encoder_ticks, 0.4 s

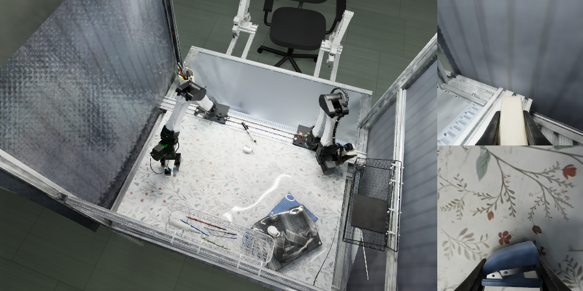R joints -18 111 68 -28 -15 -33, 404 -385 19, 37 16 -92, 32 -95 -4, 57. L joints 27 75 11 -17 -83 -82, 37 509 78, -44 89 -13, 90 44 0, 22. Camera 866 33 1448, -43 -14 -89, -32 95 0
1841,3308,2822,1724,1879,1673,57,2353,2902,2172,1849,1107,1112,22

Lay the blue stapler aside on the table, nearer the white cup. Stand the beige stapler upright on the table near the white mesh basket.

1839,3296,2790,1767,1899,1677,53,2323,2911,2176,1845,1091,1106,17
